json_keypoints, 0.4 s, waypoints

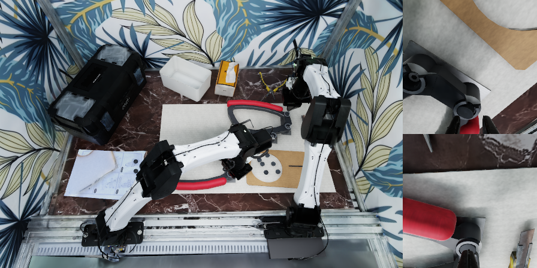R 464 -381 63, 0 0 -100, -6 -100 0, 0. L 189 -115 60, -1 1 -100, -83 -56 1, 24. Camera -114 6 887, 49 -1 -87, -4 -100 -1
{"right": {"points": [463.4, -382.0, 182.5, 464.3, -371.4, 62.6, 463.1, -391.4, 62.5]}, "left": {"points": [190.8, -116.2, 180.4, 171.3, -127.4, 60.6, 207.4, -103.0, 60.3]}}

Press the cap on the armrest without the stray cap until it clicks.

{"right": {"points": [459.0, -381.1, 204.6, 457.1, -370.5, 84.6, 455.9, -390.5, 84.6]}, "left": {"points": [190.8, -116.2, 180.4, 171.8, -127.0, 60.5, 206.9, -103.3, 60.3]}}
